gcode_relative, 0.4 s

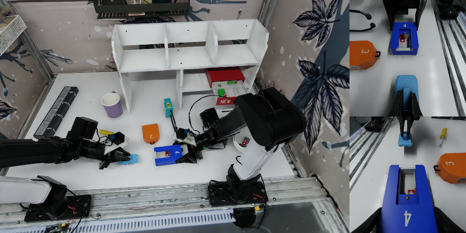R 171 -108 25, -5 86 -50, 100 7 1, 70. L 153 87 52, 4 -81 -59, -100 -7 2, 8. Camera -227 -69 712, 65 -5 -76, -8 -100 -1

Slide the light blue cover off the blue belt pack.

T1 G91 G1 X0.3 Y0.7 Z-0.4 A-0.4 B0.2 C0.3 S93.9
T2 G91 G1 X0.0 Y0.0 Z0.0 A0.0 B0.0 C0.0 S0.0
